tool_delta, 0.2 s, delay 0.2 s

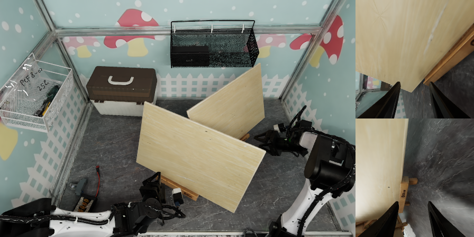R 386 814 529, -64 60 47, 54 80 -28, 57. L -65 765 320, 28 30 91, 22 90 -37, 57. Camera 880, 0 77 64, 100 0 0

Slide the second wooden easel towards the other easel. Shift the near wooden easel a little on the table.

R491484513520478515499 L533535490492509524499
